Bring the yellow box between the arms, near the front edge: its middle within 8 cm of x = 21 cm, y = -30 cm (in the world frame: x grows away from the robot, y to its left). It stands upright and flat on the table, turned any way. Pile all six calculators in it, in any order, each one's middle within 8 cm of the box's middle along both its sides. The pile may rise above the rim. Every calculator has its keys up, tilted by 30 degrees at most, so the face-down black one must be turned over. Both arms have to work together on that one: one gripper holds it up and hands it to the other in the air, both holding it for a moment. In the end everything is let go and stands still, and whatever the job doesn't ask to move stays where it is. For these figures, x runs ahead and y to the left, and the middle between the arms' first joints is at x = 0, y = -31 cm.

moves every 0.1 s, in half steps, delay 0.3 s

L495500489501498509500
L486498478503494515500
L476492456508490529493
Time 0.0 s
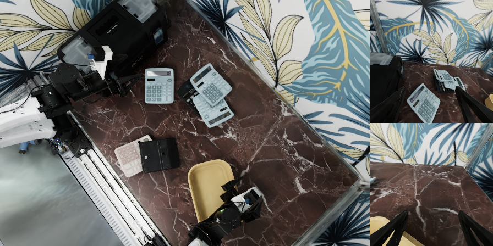C577 R559707240574540553561491421093 L460667337585515551553480418093

L469480443514486537493
L464478437515482541489
L458490442516478545492
L456504456516474545500
L456506460518474542492
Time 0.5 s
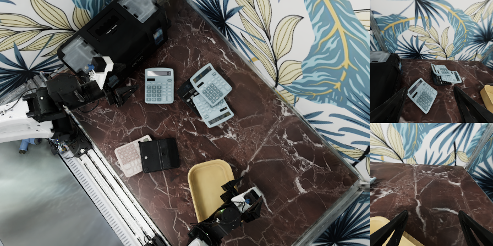C577 R559707240574540553561491421093 L460666326584523550553488416085

L461506459518474539493
L466500453517476534500
L470494475515478521500
L471494477517478517492
L475498469519482516492
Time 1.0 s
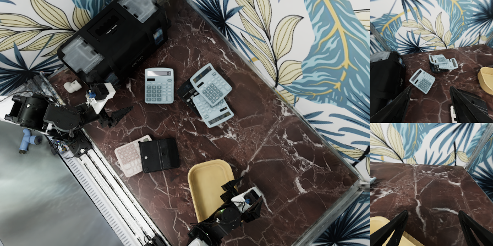C577 R559707240574540553561491421093 L457664307577538551553508415073

L483488446518490514495
L487488465516490508500
L486498471519490509493
L490496465520492508493
L499494444524498510500
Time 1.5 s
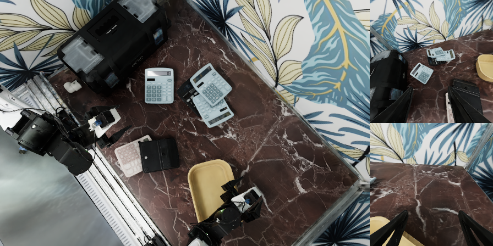C577 R559707240574540553561491421093 L457665295571544555552521417065

L500496458520498508500
L500502466523498508492
L504506465526500508492
L513512446530506511500
L510508459526506508500
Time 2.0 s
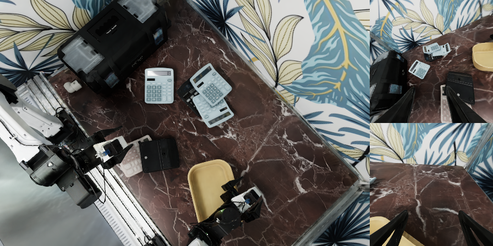C577 R559707240574540553561491421093 L458670280566547558547534419057

L511512465529506509494
L516518464531506512494
L520530453536508516500
L520544453538510519500
L521548460538510519500
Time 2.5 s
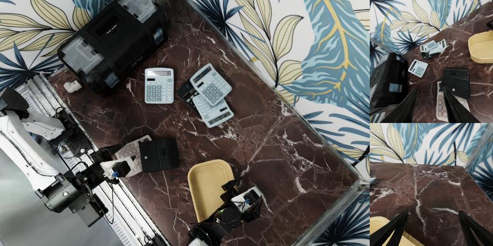C577 R559707240574540553561491421093 L460676270564546562541547422047

L518542470536508519500
L519546472538508522500
L519552472539510523500
L515548477538510525500
L513556481540510528500
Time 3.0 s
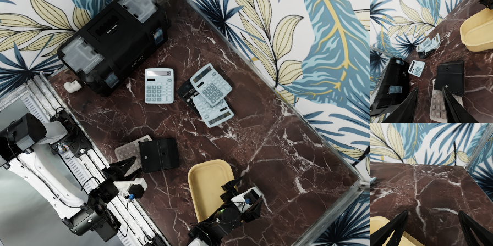C577 R559707240574540553561491421093 L464689261561543567531564430046

L514558482538508529500
L512556486536508529500
L510552493536506529500
L506544498532506527500
L506538498529504523500
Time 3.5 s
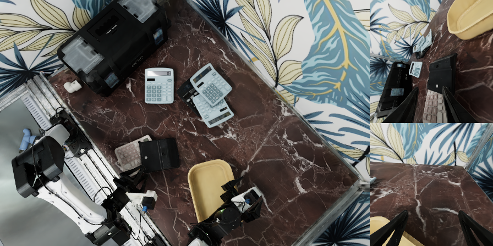C577 R559707240574540553561491421093 L468703255557540572519579441046

L502532503526504523500
L501524504524502520500
L499516506522502516500
L500514507519502516500
L499512508522502516500
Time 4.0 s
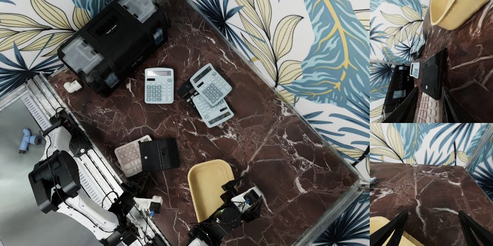C577 R559707240574540553561491421093 L469713253555538575508586450046

L499512508522502516500
L500514510522502516500
L498512511522502516500
L498504514519500516500
L498498511517500513500
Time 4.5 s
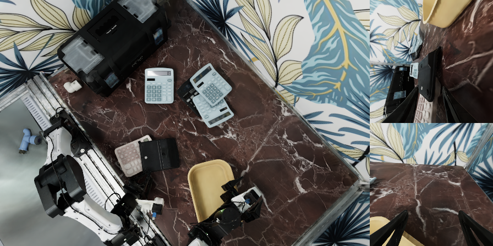C577 R559707240574540553561491421093 L470717252554537576504588454046

L498494514515500511500
L498494514515500511500
L496494515515500511500
L496494515515500511500
L496496515515500511500
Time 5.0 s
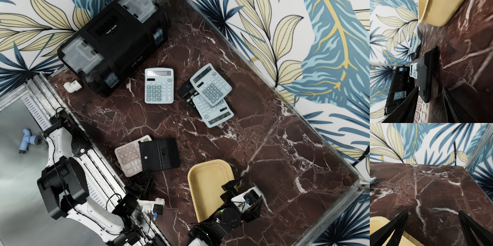C577 R559707240574540553561491421093 L470718252553537576502589455046

L497496510513500508500
L497496507508502504500
L500494503
L500494500
L500496500
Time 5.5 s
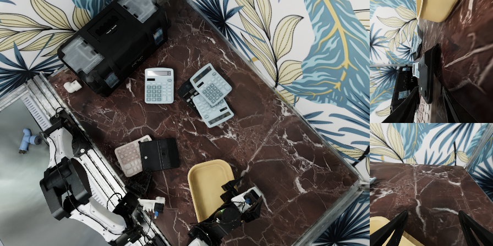C577 R559707240574540553561491421093 L470718253551535578498592460046

L500496500
hold
hold
hold
L502496499
L502496499
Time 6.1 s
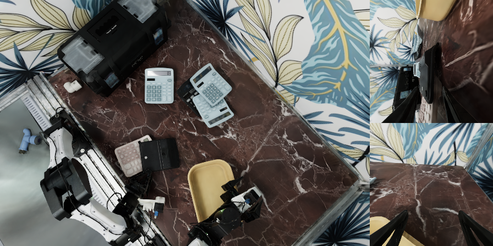C577 R559707240574540553561491421093 L469718254551534579497592462046

L500496497
L502496496
L502496496
L503496498
L502496496
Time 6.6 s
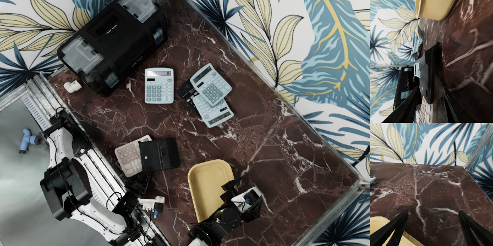C577 R559707240574540553561491421093 L469718254552534579497593463046

L500496497
L500498497
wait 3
L510504510498498501500
L520506520495498504500
L523510528
L525512534
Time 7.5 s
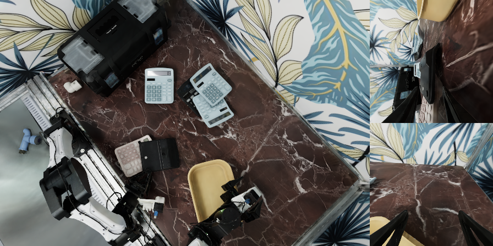C577 R559707240574540553561491421093 L470718254552534578498592461046

L524516530
L520520525
L516516518
L515510514
L511506509499502498495
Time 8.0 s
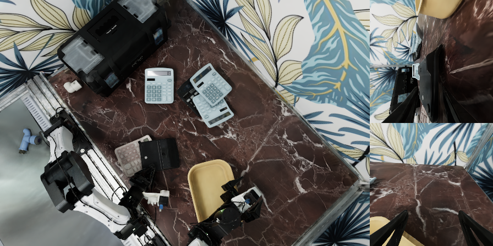C577 R559707240574540553561491421093 L473719259550537578497591459046

L507502507500502497495
L505502506502500499492
L504502505502500499494
L502502506503500500461
L502502506503500500464
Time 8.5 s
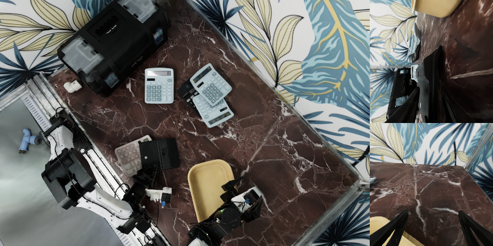C577 R559707240574540553561491421093 L475721261551537578497591458040

L500506503500498500478
L496508501497498502479
R477494499502492503493 L496504501497498502480
R455488496505486506493 L496500501497498502480
R428480493505478511485 L496482501
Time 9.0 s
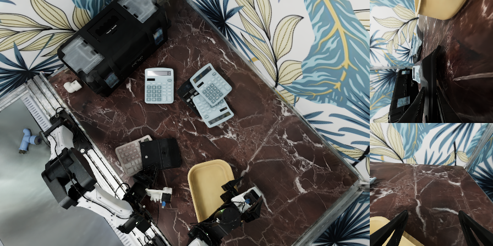C577 R559707240574540553561491421093 L476720261552535578497592460021

R414474493508472511489 L496464501
R412480497506470515494 L496452501
R404494498504468519488 L496440501
R400500495501468522488 L496432501500498503482
R394504493500466524493 L497424500501500504483
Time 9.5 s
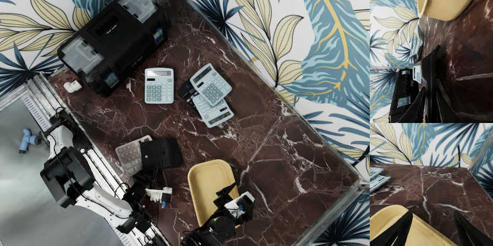C577 R550702238569539561568495427076 L476717261552536578498591460019

R420512496498474521500 L497436500502500503483
R421516493498476521487 L497444500495506506490
R415518492496474522488 L500452500487512509490
R399510489498470524493 L500452500481516514490
R425502492500476517500 L503462498485514511490
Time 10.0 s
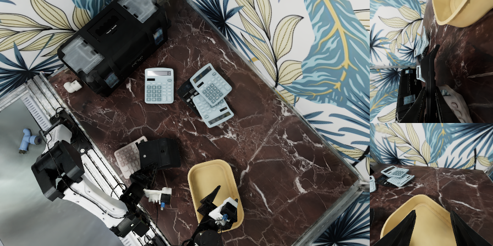C577 R535695237554538575580503440061 L476708261551538577498590457018

R425506492498476518487 L507472493483514510490
R420508491496474522488 L506484491482518513490
R404496490501470522494 L505482494479520515490
R428490493502476516500 L508478494481516508490
R428486493502478516491 L512476489479516508490
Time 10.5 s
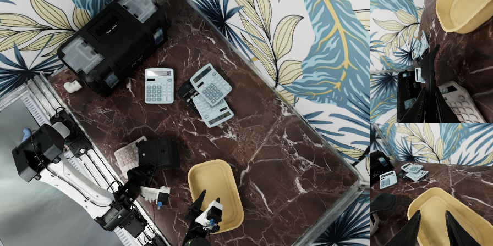C577 R521694236539541583588511453043 L476700261554549568490584447018

R423484492500476517491 L508482487477518509490
R407470491506472515495 L506480488474518512490
R435470492507480513500 L506480491480514507490
R439476490503482515500 L508478487477516506490
R435478488502482516500 L508480487473518507490
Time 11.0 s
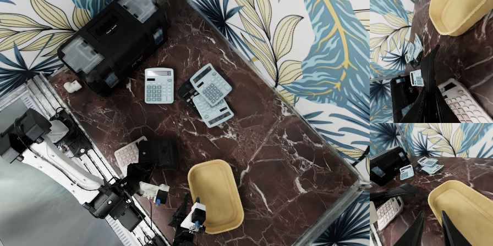C577 R505693235520541589594519470031 L476696262555562556479575437018

R425468488505478514500 L506480488470520509490
R430462489507480513500 L509470489461522508490
R446466490507488513500 L510468483457526509490
R471476491504496509500 L508470480453528510490
R493480493505504506500 L510470476449530512490
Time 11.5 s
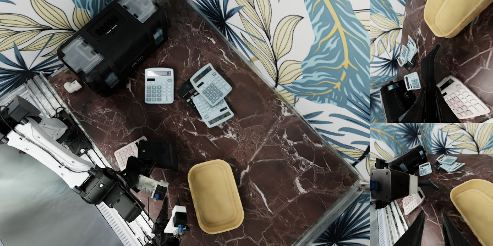C577 R489689234499539592596527489031 L476692263554573542470563428018

R509480496504508502500 L509472471447532511490
R509478499506508501500 L509472469445534510490
R506478498506504501500 L509468464443536507490
R504476499506504501500 L509464461442536505490
R504480499506502501500 L511464460441536503490
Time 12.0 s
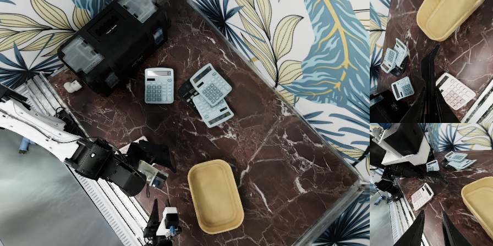C577 R483688233492539592595531495031 L476688265548586515457538418018

R502488499 L512464459440536502490
L512462459440538502490
L512458459438538500490
L512458459437538498490
L512460459437540498490
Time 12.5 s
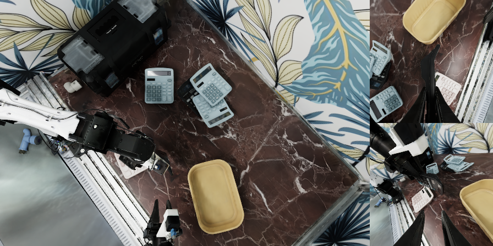C577 R483685233494537593595532494031 L475687267539590483446507416018

L512466459437540501490
L512470459437540501490
L509470461435540502490
L507470463435540502490
L507468465437538501490
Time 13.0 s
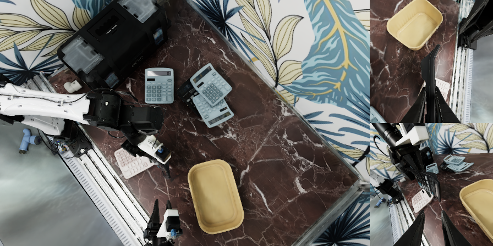C577 R484685233494537593595532494031 L476685267529582451436478426017

L505470466437536501490
L502468469443530499490
L501468470447526499490
L500466473459518495490
L502464476468512493490
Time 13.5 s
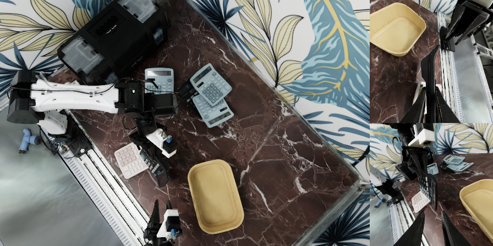C577 R484685233494537593595532494031 L477687266513566426429453447017

L505464479474508492490
L509466481475504493490
L510468483478502494490
L511470485479502495490
L511474485482502496490
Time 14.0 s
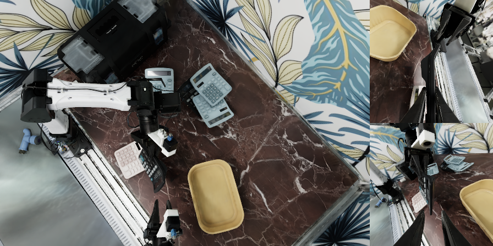C577 R484685233494537593595532494031 L476687265506557418426448458017

L508480487486502498490
L503488490488500501490
L500492493493500500490
L499496496
hold
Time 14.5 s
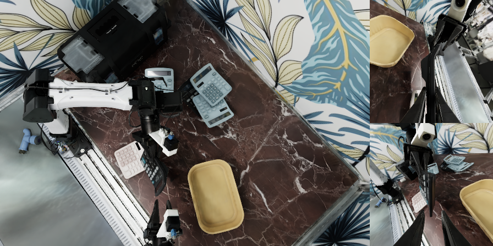C577 R484685233494537593595532494031 L478684263507551414424447462017

hold
hold
hold
hold
R499490508496504498500
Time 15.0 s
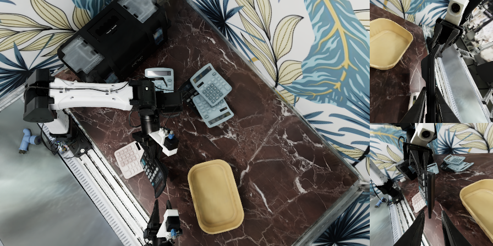C577 R484685233494537593595532494031 L478683263507548413424446464017

R496480515494506495500
R493484517486508495500
R496490518485510496500
R506502523490514497500
R511510529496512498500
R512510533502510499500
R507506537504506499500
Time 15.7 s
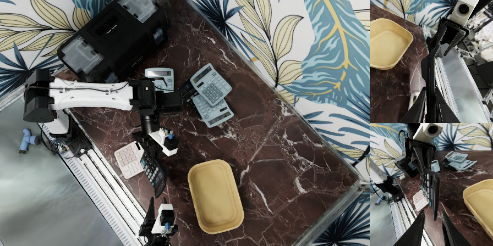C577 R480684235493544590595529493031 L478683263507548413424446464017

R506510535504504499500
R506512535
R502510530
R500506524
R500502517
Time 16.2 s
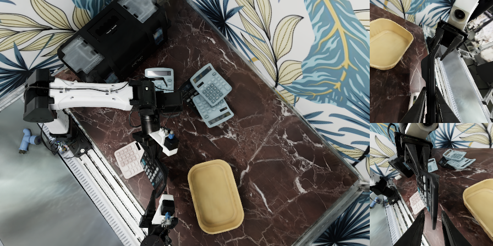C577 R481686240497547588595528488031 L478683263507548413424446464017

R499502513
R499506508503500500491
R497508507502500499491
R498510504500500500472
R500510503500500500476
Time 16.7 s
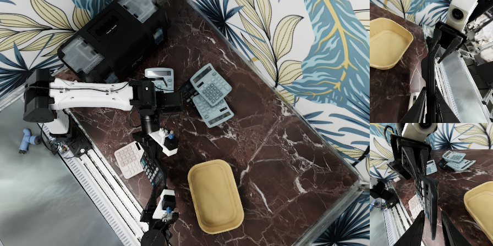C577 R482687243498545589595529488031 L478683263507548413424445464017

R500508503500500500488
R498504501500500500488
R497504500500500500488
hold
hold
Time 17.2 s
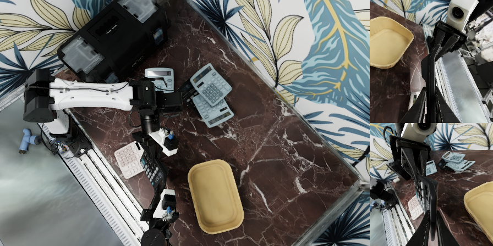C577 R482687243499544590595529487012 L478683263507549413425446463017

hold
L500496500
hold
L500496500497500500519
L500496497497500500519
L499496498497500500517
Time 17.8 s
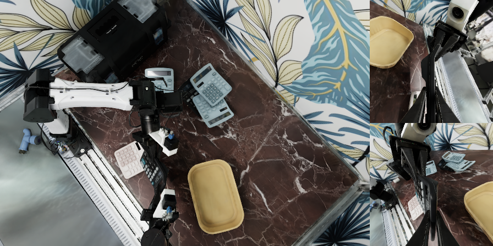C577 R482687244499544590595529487012 L478683263507550413425446463017

R501492502
R502484503 L499492523
R501484504 L496482542
R501484504 L491492563508502504500
R501484504 L487512574511504509500
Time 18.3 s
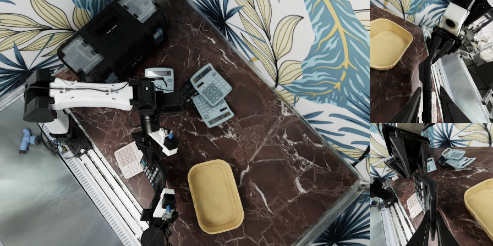C577 R482690243498547588595528487012 L477682262507548412424445464035

R510482497504502505490 L476558559516510523500
R521480492500504510490 L470590547521514529500
R529480486497504512490 L467604536525516531500
R536480479493506517490 L467608539527516530500
R536482471489504523490 L465610540527516530500
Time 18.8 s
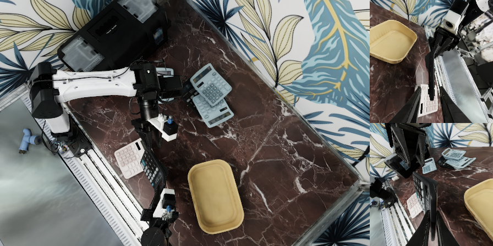C577 R482690243499547588595529486012 L477681273507550413426445462035

R535484467486502525490 L463616544526516533500
R533490464484500529490 L462616543525518534500
R530494463482498533490 L460616544525520534500
R521500468481496531490 L462602540522520531500
R523502466480496537490 L464592539520520528500
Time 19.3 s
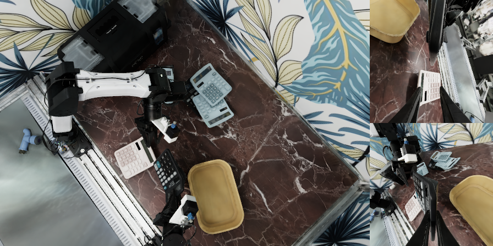C577 R495685239505549587588539473012 L473698278493559420431439461035

R526500464480498541490 L465582537518518524500
R533500461480502544490 L472560530514514519500
R535502463480504547490 L478542524512510513500
R526510464481504548490 L484526519509508509500
R523514466481506548490 L485520516506508508500
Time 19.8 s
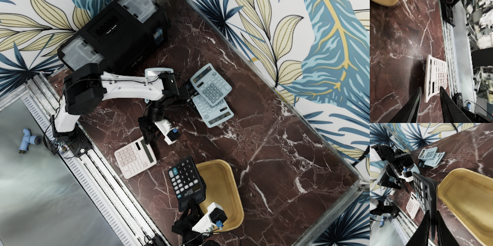C577 R509683232505560580574551457012 L469713282478564426437433461035

R520520466481508548490 L485518513506506508500
R520520466482510547490 L485518513504506509500
R521526468484512549490 L487516512504504509500
R515530469482514547490 L489512508503504508500
R499524478488508538490 L492502503
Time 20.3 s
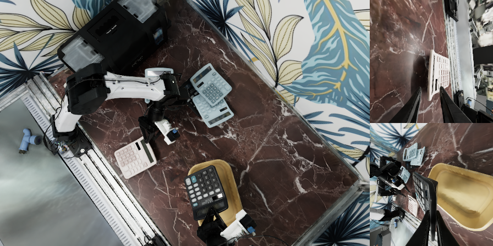C577 R522686226499572570553559440012 L468715284475566429437433461035

R493522480490508534490 L497496500
R492520481491508531490 L499494498
R494522482489508530490 L500496497
R493520483488508528490
R488514487492506526490
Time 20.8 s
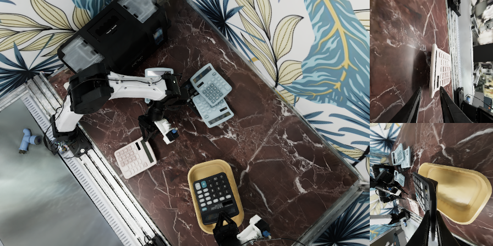C577 R530692221491577563536562430012 L467717285471566431438432461035

R486510488493506525490
R485510486493506525490
R485512486493508525490
R483514487493508525490
R482512488493506525490
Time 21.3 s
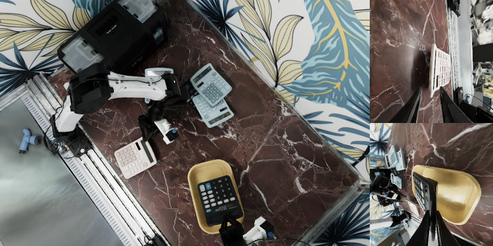C577 R533695220489579560529560426012 L467717285471566431438432461035

R480506492496504522490
R478502494498504521490
R476498495498502518490
R476498495498502518490
R475498496498502518490
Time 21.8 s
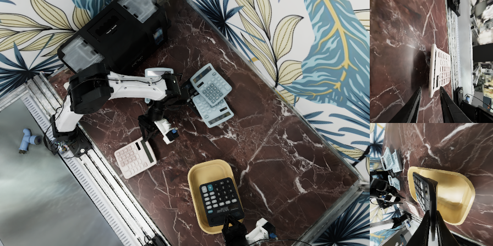C577 R535698218488581558525559423012 L467717285471566431438432461035

R475500496500502517490
R478500496501502514490
R482498498501500512490
R488498501501500509490
R492498503
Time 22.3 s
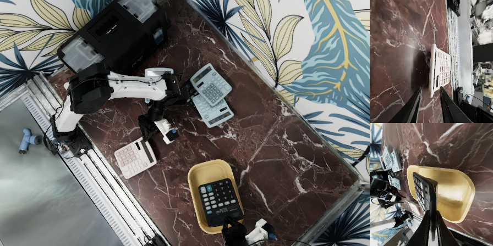C577 R534698218485581557522559422012 L467717285471566431438432461035

R498498504
R500496503
hold
hold
hold
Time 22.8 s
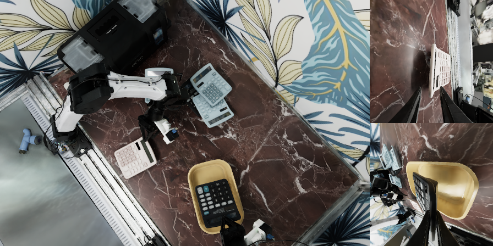C577 R532698217482580557518560422012 L467717285471566431438432461035

R504520502498500497490 L496506488
R507542503496500495490 L492512476500498503500
R510566503494500495490 L489520471
R508586501489498495490 L487524468
R507580500489498495490 L492522471
R510568497490500493490 L494522475
R510552497491500491490 L496516481
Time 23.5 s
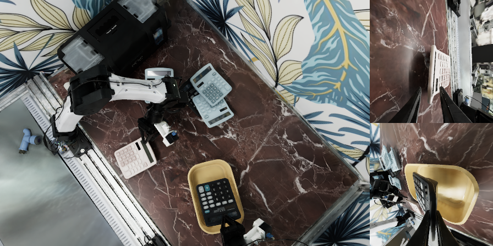C577 R532702218482580557518560422012 L466719282470565430440430461035

R508544497493500493490 L497510485
R504536495494500495490 L500504490501498494496
R501530492493500497490 L501500494501498494500
R500526493493498497514 L499498496501498494491
R497524492494498499500 L498496497502500496493
